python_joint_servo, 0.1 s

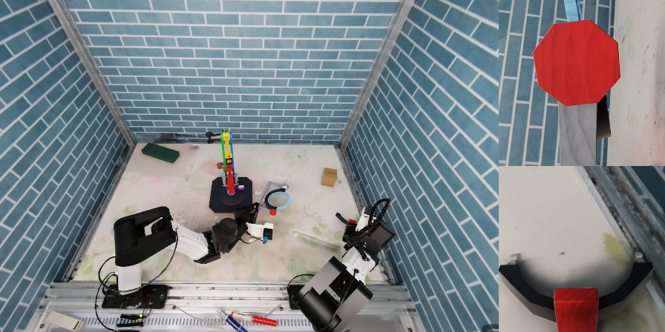R joints -51 57 16 -1 -22 -18, 220 -475 76, 72 -30 -62, -38 -92 -1, 48. L joints -66 111 42 63 -30 78, 271 -96 140, 81 -58 -9, -16 -7 -98, 12. Camera -151 -63 861, 65 -1 -76, 0 -100 1
right.servo_j([-0.891, 0.988, 0.278, -0.020, -0.388, -0.317])
right.gripper.move(0.048)
left.servo_j([-1.148, 1.938, 0.728, 1.108, -0.528, 1.367])
left.gripper.move(0.012)

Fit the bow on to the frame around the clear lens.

right.servo_j([-0.853, 1.060, 0.268, 0.101, -0.361, -0.272])
right.gripper.move(0.049)
left.gripper.move(0.000)
